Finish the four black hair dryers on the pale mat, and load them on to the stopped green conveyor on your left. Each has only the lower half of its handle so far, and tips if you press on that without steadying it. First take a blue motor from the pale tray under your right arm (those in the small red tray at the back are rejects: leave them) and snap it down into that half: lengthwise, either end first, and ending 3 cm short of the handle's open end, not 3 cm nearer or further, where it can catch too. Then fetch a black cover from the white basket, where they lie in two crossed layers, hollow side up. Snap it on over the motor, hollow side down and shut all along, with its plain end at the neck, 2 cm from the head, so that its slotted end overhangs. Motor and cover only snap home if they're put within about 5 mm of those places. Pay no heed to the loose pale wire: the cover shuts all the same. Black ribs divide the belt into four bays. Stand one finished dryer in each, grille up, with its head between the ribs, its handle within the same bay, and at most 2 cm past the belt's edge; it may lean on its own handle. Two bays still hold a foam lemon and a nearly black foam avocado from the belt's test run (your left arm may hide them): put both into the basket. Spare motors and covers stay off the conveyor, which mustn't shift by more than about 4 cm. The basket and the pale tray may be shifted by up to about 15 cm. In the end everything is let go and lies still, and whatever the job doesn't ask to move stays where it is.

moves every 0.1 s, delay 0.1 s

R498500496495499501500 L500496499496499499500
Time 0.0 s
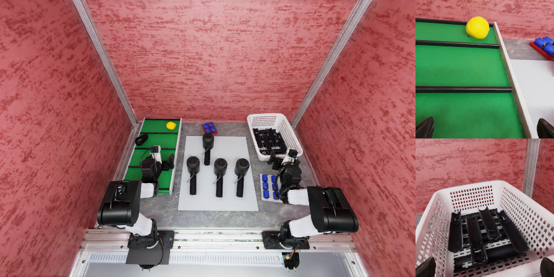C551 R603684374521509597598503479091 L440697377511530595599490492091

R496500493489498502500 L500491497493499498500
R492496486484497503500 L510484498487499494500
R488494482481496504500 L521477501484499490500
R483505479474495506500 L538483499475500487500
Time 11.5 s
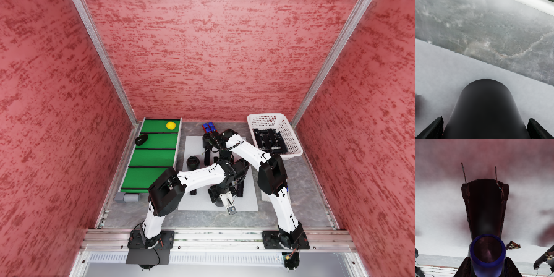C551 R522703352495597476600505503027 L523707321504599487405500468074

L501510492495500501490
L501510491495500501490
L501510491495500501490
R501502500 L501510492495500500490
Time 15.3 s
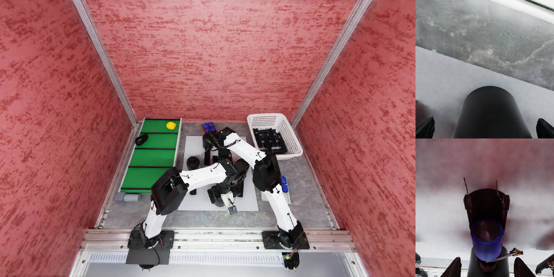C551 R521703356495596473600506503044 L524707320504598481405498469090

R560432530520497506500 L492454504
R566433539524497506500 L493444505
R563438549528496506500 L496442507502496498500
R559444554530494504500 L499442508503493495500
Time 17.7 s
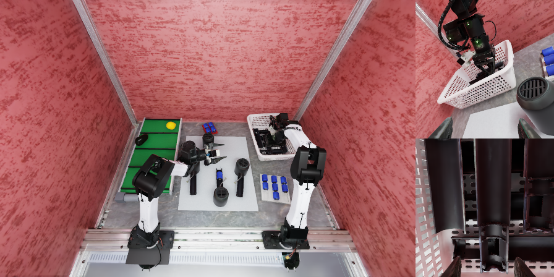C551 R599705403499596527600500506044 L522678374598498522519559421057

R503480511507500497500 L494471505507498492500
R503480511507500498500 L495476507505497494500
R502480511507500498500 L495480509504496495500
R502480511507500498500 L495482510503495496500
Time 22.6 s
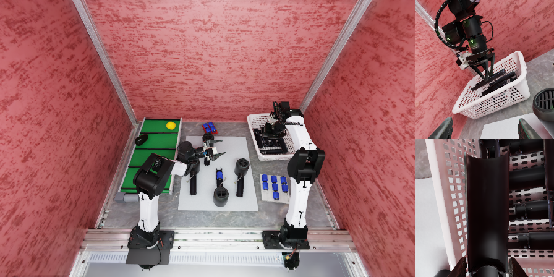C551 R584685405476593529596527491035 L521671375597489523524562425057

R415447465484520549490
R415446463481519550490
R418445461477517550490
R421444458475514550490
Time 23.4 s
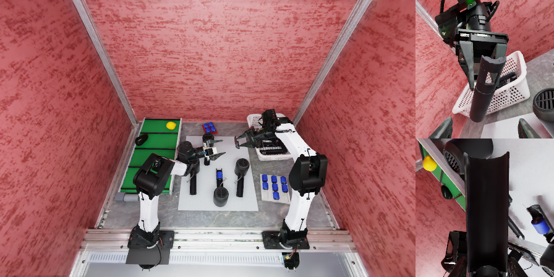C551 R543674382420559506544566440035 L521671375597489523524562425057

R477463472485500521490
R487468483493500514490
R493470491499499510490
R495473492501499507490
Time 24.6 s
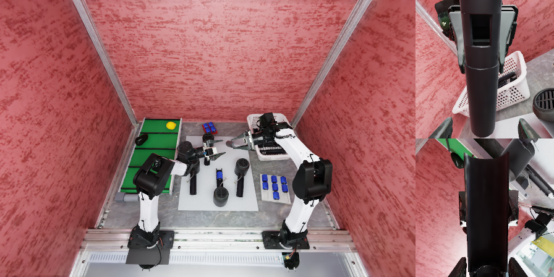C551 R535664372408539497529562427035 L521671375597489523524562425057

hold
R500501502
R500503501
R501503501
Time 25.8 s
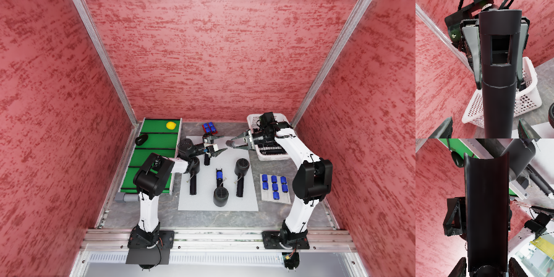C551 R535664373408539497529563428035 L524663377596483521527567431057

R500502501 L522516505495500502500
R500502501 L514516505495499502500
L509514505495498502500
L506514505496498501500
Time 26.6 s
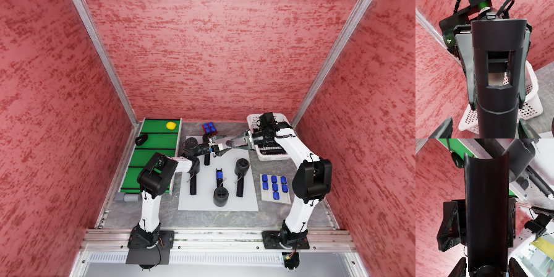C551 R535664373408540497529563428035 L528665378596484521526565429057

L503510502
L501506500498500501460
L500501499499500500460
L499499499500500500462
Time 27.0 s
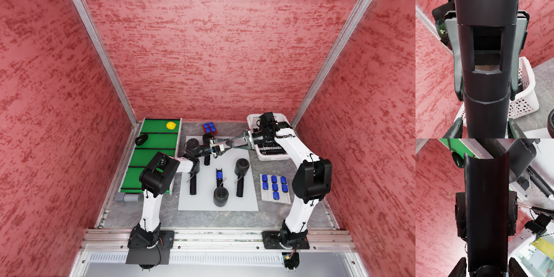C551 R535664373408539498529564429035 L529668378597486522525563427035

R501501498 L497499498500500500466
R501501498 L498499498500500500466
R501501498 L498499498500500499466
L498499498
L498499498
L498499498
L497499498
L498499499
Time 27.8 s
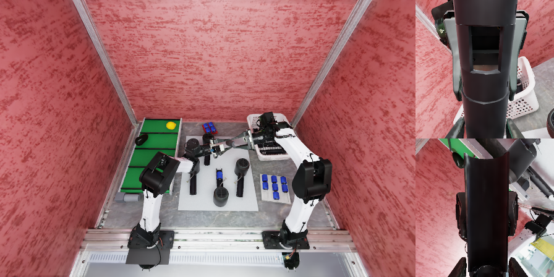C551 R535664373408540498529564429035 L529668378597486522525563427035

L498499499
L497499500
L498498500
L498498500
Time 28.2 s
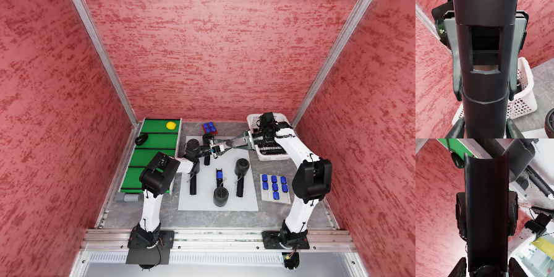C551 R535664373408540497529563428035 L529668378597486522525562426035

L499498499
L499498499
R500499501501501500524 L499498499
R500499501501501500524 L500497498502501500490
R500500501500501500521 L489500497498500501490
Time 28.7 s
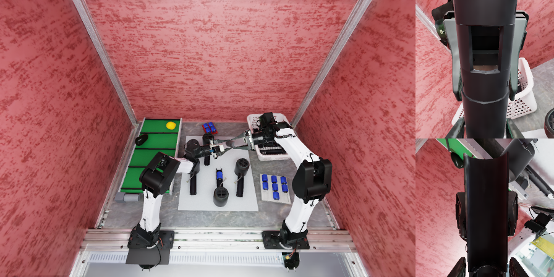C551 R535665373408540497529562427056 L529668377597485521526563427035

R500498501 L478506497493500502490
R500497501 L480511500477497505490
R500497501 L488509503465494506490
R500497501 L500504504455492506490
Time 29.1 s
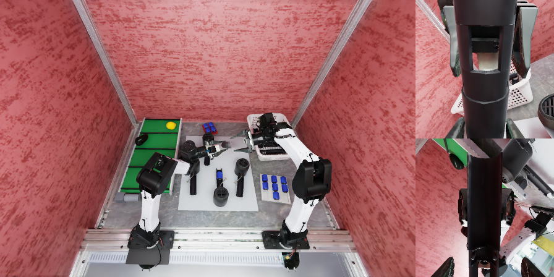C551 R535665373408540497529561426057 L523671378596491527528553420035

R500497501 L506508504449490508490
R500497500 L507521503444488510490
R500497500 L506529502441486512490
R500497499 L500534497441483515490
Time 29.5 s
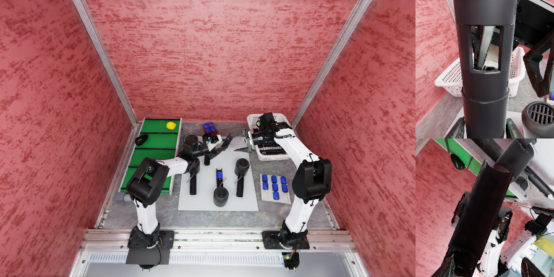C551 R535665373408540498529562427057 L524671380593508536534521408035

R500497499 L495536492442481517490
R499496497 L489538486443477520490
R495495493500497502500 L483544485443474523490
R493494491499496503500 L474553482443469528490
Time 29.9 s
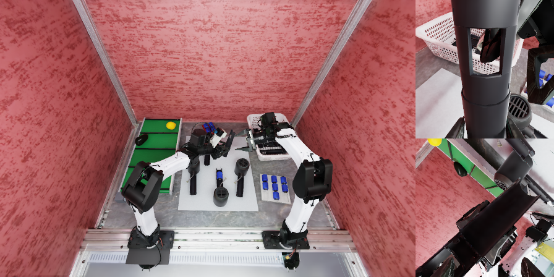C551 R537666376410543502528562427057 L526674377586536535544482412035

R492492490499496504500 L465562479443466532490
R492492491500496504500 L455567474444463537490
R495492493500497504500 L446571471445462542490
R499492496500498504500 L436575467447460548490
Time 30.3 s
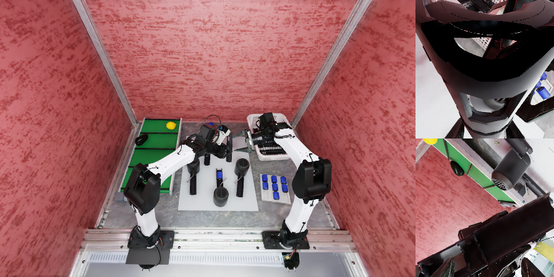C551 R535667374410544499531561427057 L526676370569566529566458438035

R501491499501499504500 L428574461449460552490
R500490497501498505500 L424579462454460556490
R500490495501497505500 L420583463457460559490
R511487500502498505500 L425583464463468554490
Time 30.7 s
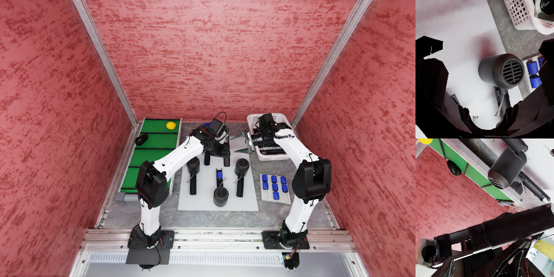C551 R534664370408538495530562427057 L517686365533593517593471476034

R526498515503502497500 L445552464474480539490
R532506504504504490500 L465513473487489522490
R532516489503505485500 L480497481493494513490
R521525460503502480500 L488494485494497508490
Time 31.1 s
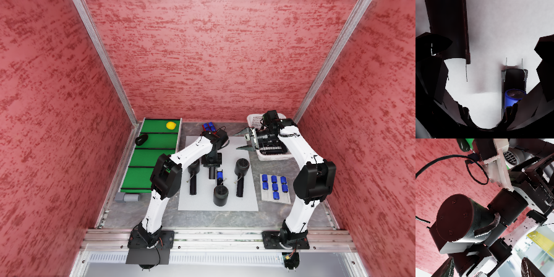C551 R538656368406533495528568432057 L507699360505600504600496495034

R512522441507499476500 L490495486495499507490
R508522434515496470500 L491497485494500506490
R508526436520494467500 L491499485494500506490
R514534447527494462500 L492499486494500505490
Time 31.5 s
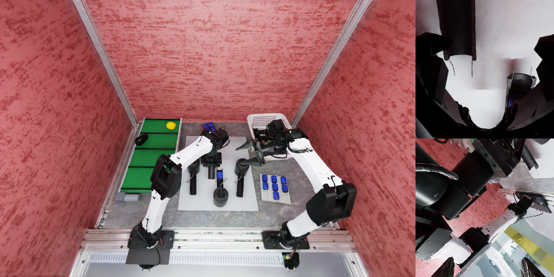C551 R537653344410543491540571442057 L506698360503600503600497497034

R519540457531494459500 L493500489495500505490
R521539477538495459533 L494501492496500504490
R523535494544497460533 L495502495497500503490
R521531516548499463518 L497503497
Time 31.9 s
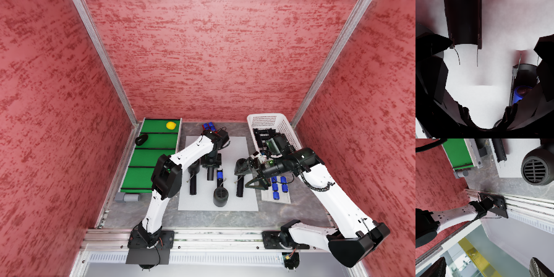C551 R537654320424565495564573477080 L505697358500600500600500497034

R518526531552501465500 L499502499
R508520549555504469500
R499513560558507473500
R483514567559509478500
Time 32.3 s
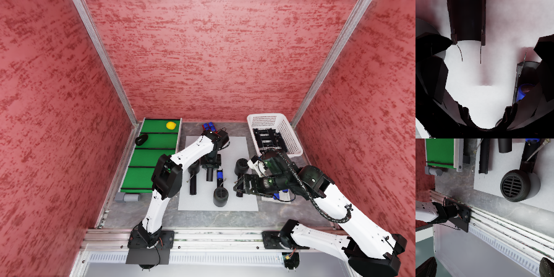C551 R537658314440578515579557520089 L504697357498600499600502497034

R470515569560511482500
R462525563557513487500
R459530556554515492500
R468540546548517495500
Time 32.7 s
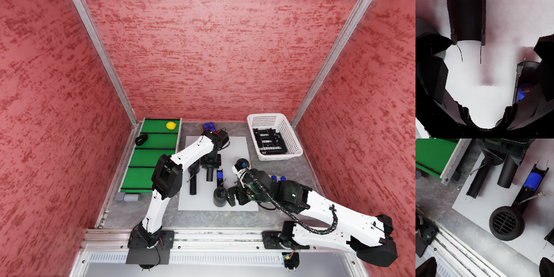C551 R526669317448574543581527551089 L504698357498600498600502497034

R477544537544517498500
R493540530536517500500
R504535525530517502500 L500500500
R506509528524518506500
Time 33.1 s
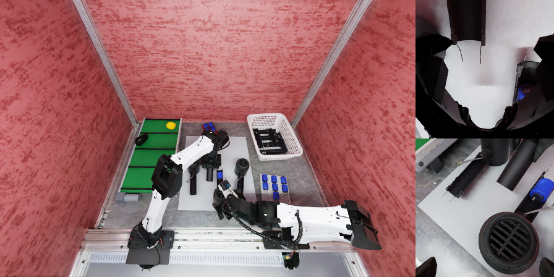C551 R519695316454564561579499561089 L504698357498600499600502497034

R504491530519518508500
R502480531516518509500
R504482529514517507500
R507486527512517506500
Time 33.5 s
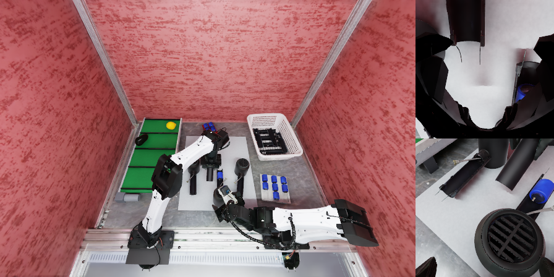C551 R518695317453558566580498560090 L504698357499600499600501497034

R508489526511516505500
R509490523510515504500
R510491520509514503500
R510492517507512502500
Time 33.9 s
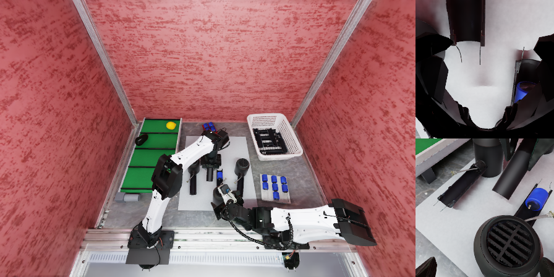C551 R517694319454554571583498556090 L504698357498600499600501497034

R510494514506510501500
R510496511505507499500
R508497507504505498500
R506499504503503498500
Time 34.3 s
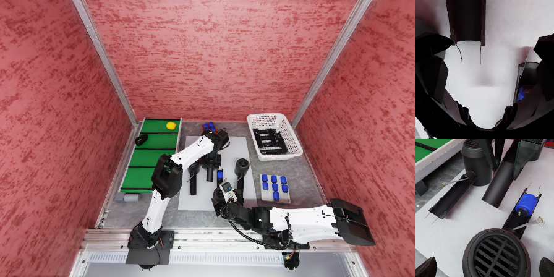C551 R519693322458550576587497549090 L504698357498600499600502497034

R504500502
R502501500
hold
hold
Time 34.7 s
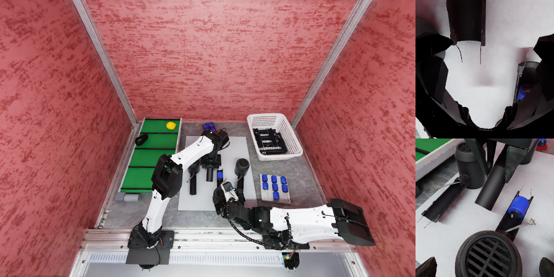C551 R520692323460549578588496547090 L504698357498600498600502497034

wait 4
L500498497502505498490
L499498493504511497490
L496498485504515497490
L497495482504517496490
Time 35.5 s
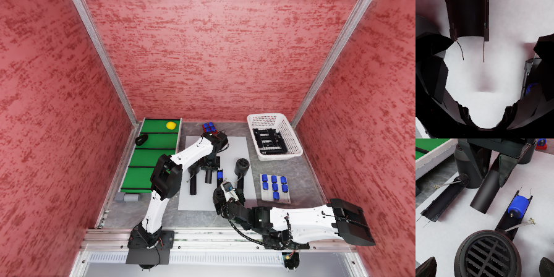C551 R520692323461549578588495547090 L502701354497600497600502490034

L497495481504518496490
L496498480504519497490
L496501480503518497490
L497501480503517497490
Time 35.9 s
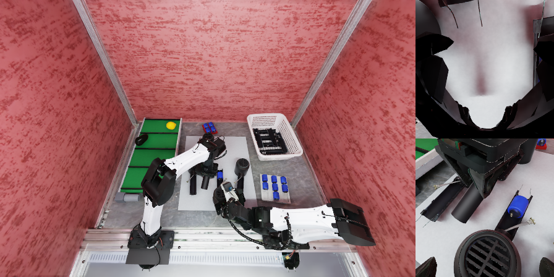C551 R520692323461549578588495547090 L499701345498600498596502474034

L500505489503512497490
L502508495503508497490
L504515501503505497490
L504519502502503498490
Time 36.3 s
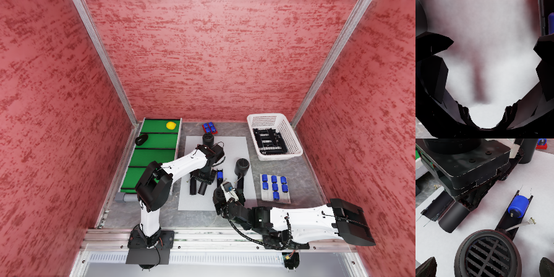C551 R520692323461549578588495548090 L497704342498600498594501465034

L505518503502502498490
L505517505
L505516506
L505515507
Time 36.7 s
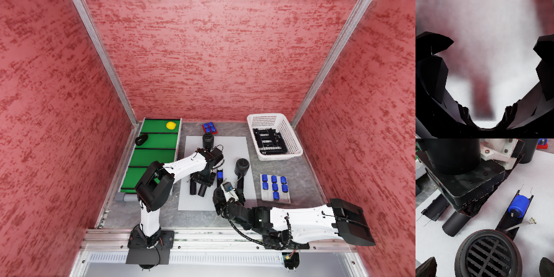C551 R520693323460549577588495548090 L497710341499600500593501464034

L505515508
L504517508
L503520509
L503522509499500500490
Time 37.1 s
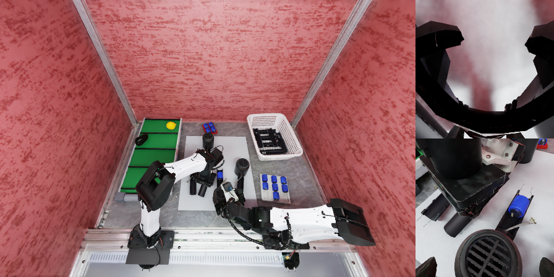C551 R520693323460549577588495548090 L497711342499600500593501463034

L503524507
L503524506
L503522503
L503521501
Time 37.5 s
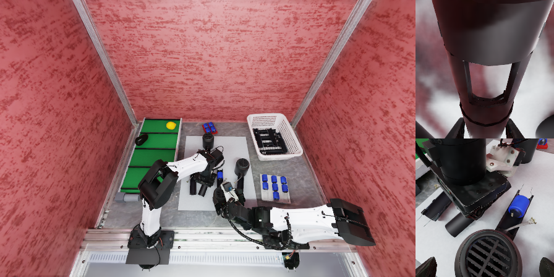C551 R520693323460549577588495548090 L498714343499600500593501463034

L502518501
L501516501
L501514501
L501513500
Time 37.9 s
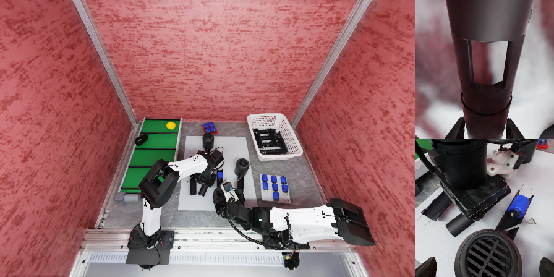C551 R520693323460549577588495548090 L498716344499600501593501463034

L501513500
L501513500
L501511500
L501507499
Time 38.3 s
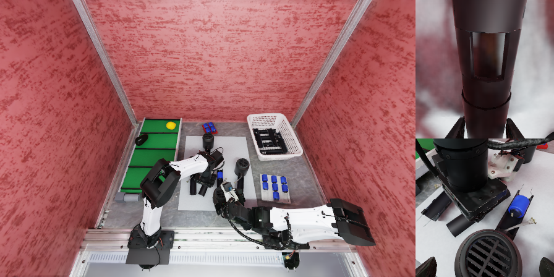C551 R520693323460549577588495548090 L498718344499600500593501463034

L501503499
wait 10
L500488499
L499475499
L499465498499499501490
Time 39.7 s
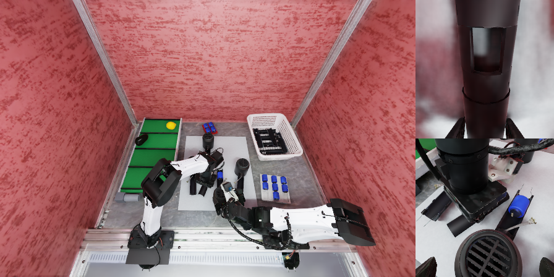C551 R520693323460549577588495548090 L498718344499600500593501463034

L499454498
L501444501
L501438501500498500490
L509427511502494497490
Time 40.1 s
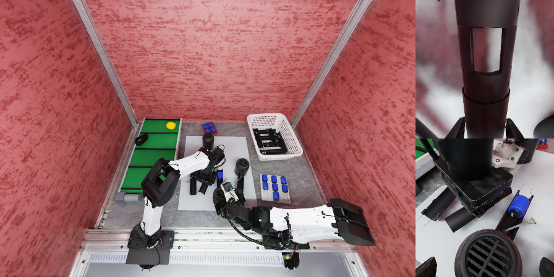C551 R520693323460549577588495548090 L499711345497600498593502463034

L515421519504490495490
L513446525503482497490
L507479526498476500490
L495515517492476505490
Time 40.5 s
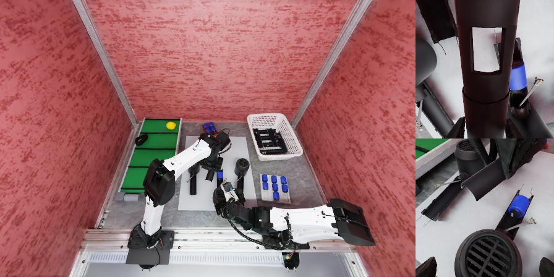C551 R520693323460549577588495548090 L508691355505600507597496475034

L490529512491478506490
L492515504495485504490
L497496501499491501490
L499486500501495499490
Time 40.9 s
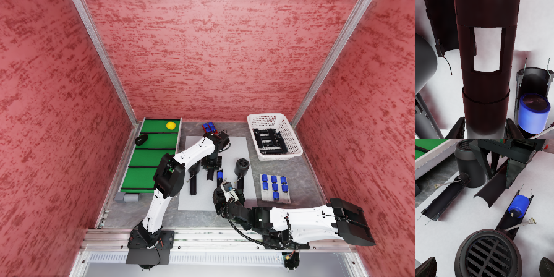C551 R520693323460549577588495548090 L505703358498600498600502492034

L499485500501497499490
L500485500
L500485500
L500486500
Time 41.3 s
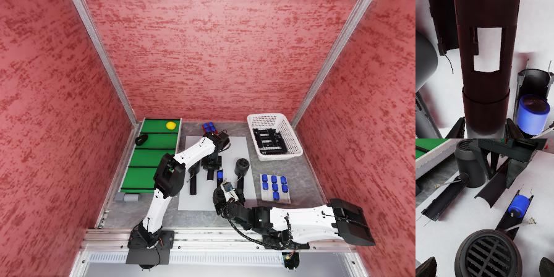C551 R520693323460549577588495548090 L506702358498600498600502494034

L499489499
L498493498
L498494499
L500495500
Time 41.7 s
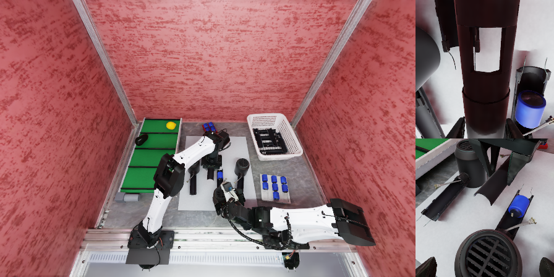C551 R520693323460549577588495548090 L505700358497600498600502494034

L500495501
L501495501
L501495501
L501496501
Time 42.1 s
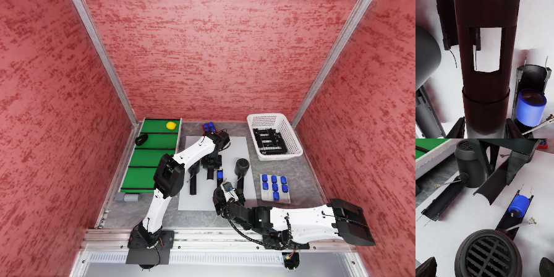C551 R520693323460549577588495548090 L505699358498600498600502494034

L500498501
hold
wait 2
R496504504500501502500 L512502500502500497490
R493508509500503505500 L523502500504499495490
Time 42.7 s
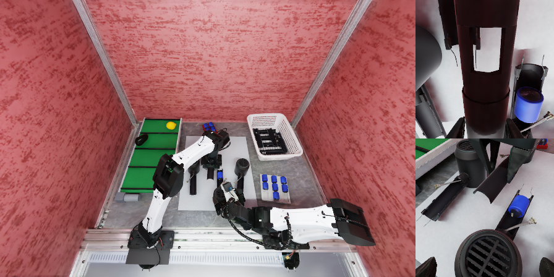C551 R520692323460549577588496548090 L505699358499600499600501494034

R491522511499502504500 L533504497504498494490
R491534512499500501500 L539505493504498494490
R493536510499499500500 L538507491503499495490
R493531509499499500500 L533510492502499496490
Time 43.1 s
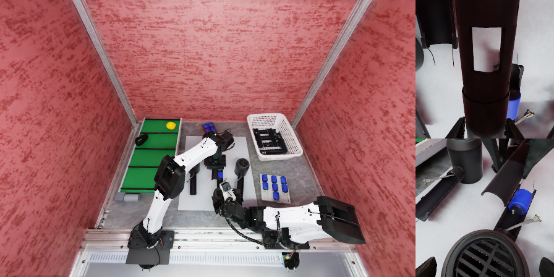C551 R520701326463551578589495546090 L512698356504600503600497495034

R492515506 L521514496
R492504503500499504500 L511518499499498501490
R493498501501499504500 L506521501498499503490
R496500501 L504524500497500504490
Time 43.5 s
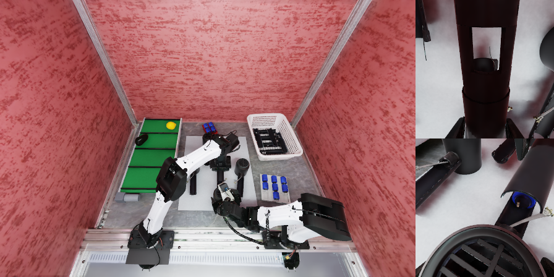C551 R519706328463551578589495546090 L518698355507600505600493496034

R498502500 L503526500496500504490
R499503500 L502526499496500505490
R499504500 L502522499497500504490
R500503500 L501519498497500504490
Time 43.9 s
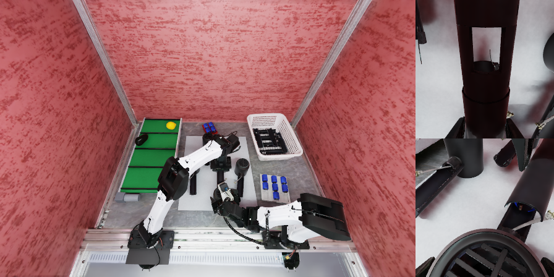C551 R518706328462550578589496546090 L518700355506600503600494497034

R500501500500500500460 L500518498497500503490
R500500500500500500460 L500517498498500503490
R500499500500500500460 L499517498497500504490
R500499500500501500460 L498518498497500504490
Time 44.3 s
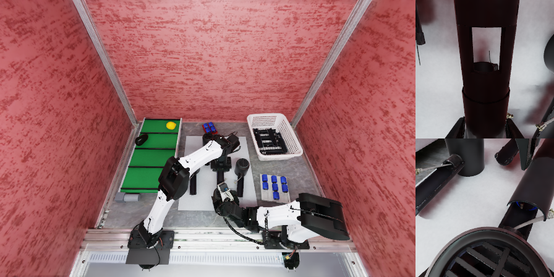C551 R518707328461550577588496547073 L518700355506600503600494497034

R500499500500501500460 L498518498497500504490
L498518498497500504490
L498518498497500504490
L498517497497500504490
L499516498498500504490
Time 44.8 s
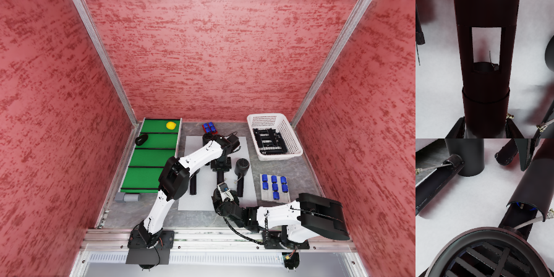C551 R518707328461550577588496547073 L518702355505600502600495497034

L498512498498500503490
L498506499
hold
hold
